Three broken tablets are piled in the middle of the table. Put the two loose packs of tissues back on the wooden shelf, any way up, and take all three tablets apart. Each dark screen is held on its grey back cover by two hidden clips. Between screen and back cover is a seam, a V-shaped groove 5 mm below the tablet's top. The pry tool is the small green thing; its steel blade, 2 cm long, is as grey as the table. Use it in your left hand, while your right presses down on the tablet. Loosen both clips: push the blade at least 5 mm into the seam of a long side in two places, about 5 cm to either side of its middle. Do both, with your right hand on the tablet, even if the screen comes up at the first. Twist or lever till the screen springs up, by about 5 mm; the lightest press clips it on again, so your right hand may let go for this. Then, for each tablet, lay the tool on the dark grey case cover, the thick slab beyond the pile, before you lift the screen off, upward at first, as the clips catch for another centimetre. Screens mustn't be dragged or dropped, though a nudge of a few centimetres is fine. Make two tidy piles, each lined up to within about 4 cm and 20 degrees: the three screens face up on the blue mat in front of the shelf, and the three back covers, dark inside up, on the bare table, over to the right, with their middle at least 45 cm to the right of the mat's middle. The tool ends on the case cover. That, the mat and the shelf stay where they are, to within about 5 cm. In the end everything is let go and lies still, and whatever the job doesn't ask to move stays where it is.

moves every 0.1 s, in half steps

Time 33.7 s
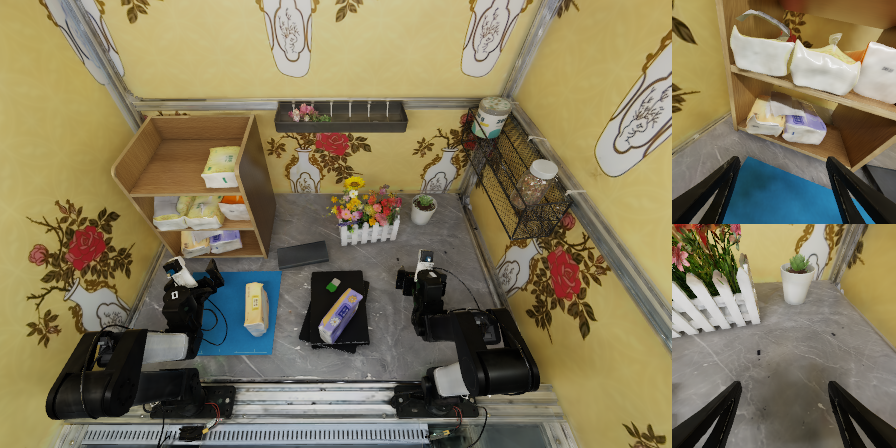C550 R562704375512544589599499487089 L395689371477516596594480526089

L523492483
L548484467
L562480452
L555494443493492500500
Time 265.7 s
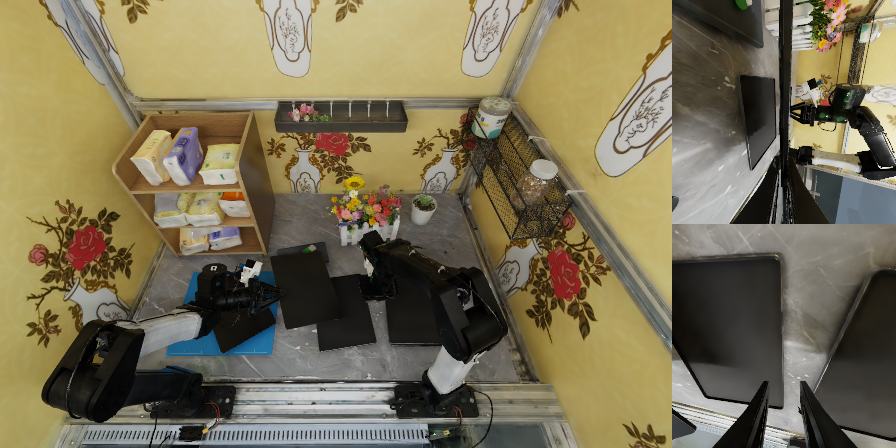C550 R524709352487599499598513514030 L462691349591530527530405505007

R478550491494502499500 L429512458486502505494
R485546493 L429512458485504503494
R492542496 L429510458487504502494
R495540496 L437504462487506499494
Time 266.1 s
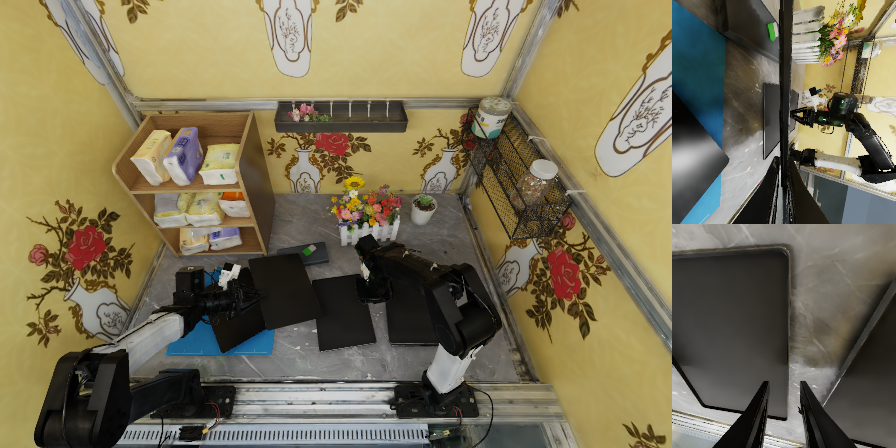C550 R522714352487599499598513513030 L446692348586537534535407511007

R495542494 L437500462490506497494
R497542492 L438500456491508494494
R497540492 L445502456490508490494
R497534492 L447504452489508488494
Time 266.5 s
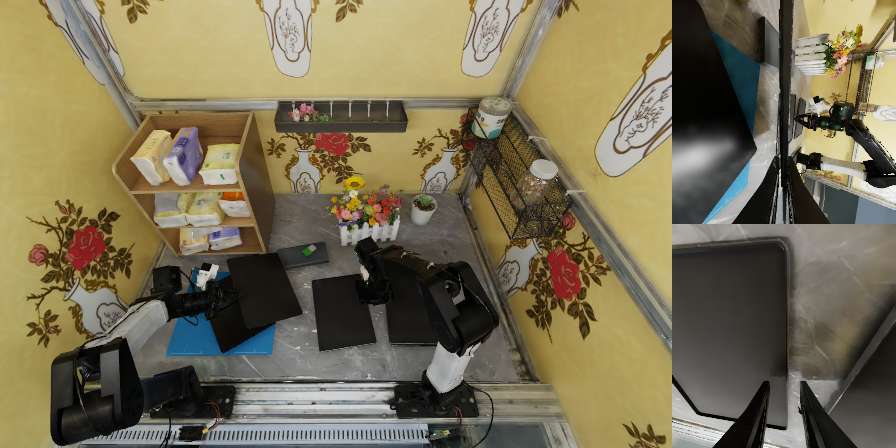C550 R522717352487599499598513513030 L432693348582542539541410513007

R497528492 L448500449491508484494
R497524490 L456492453491506482494
R497524490493500498500 L455486456493504480494
R499524488493500498500 L455484456493502480494
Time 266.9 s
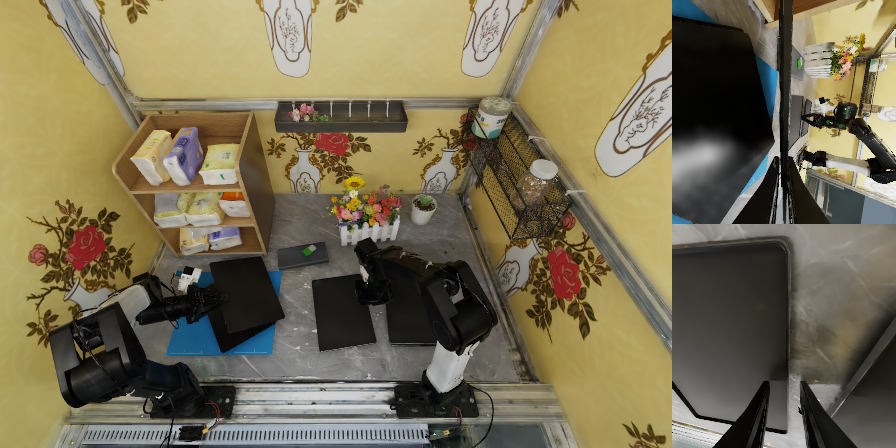C550 R522718352487599499598513513030 L419695347580544540543411513007

R500520490 L459484461490500480494
R500512493 L462494461490498480494
R499508496 L466500460487498479494
R499508496 L486508463486498478494
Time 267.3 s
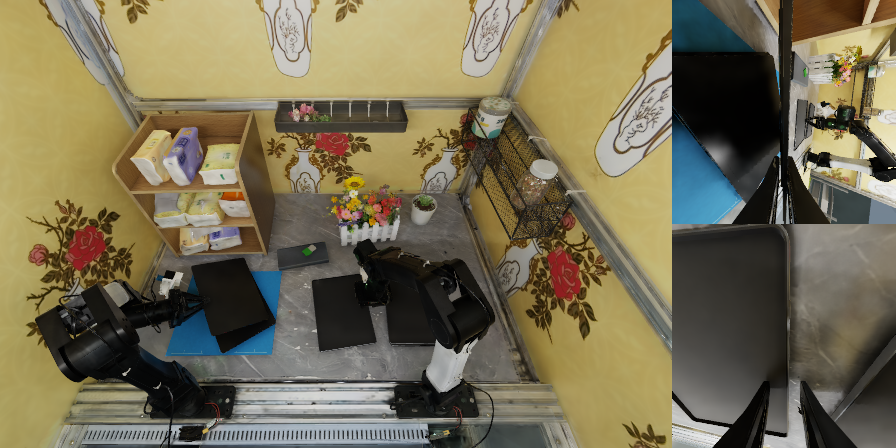C550 R522719351487599498598513512030 L407697345578545544544411513007

R499508496 L506512468486502478494
R499508496 L524516472487504479494
R499508496 L525524474489504481494
R499508496498500501470 L525520474488504484494
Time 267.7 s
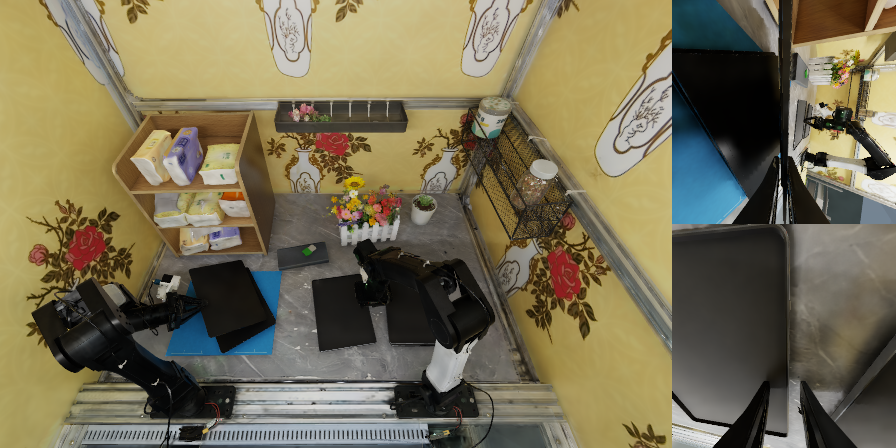C550 R522719351487599498598513512021 L406699345579542544540409515007

R499508496497500500470 L524516475489504485494
R499506496499500498488 L522510476492506489494
R502506493499500498492 L521510475490506490494
R502506493499500498492 L521510475490506490494
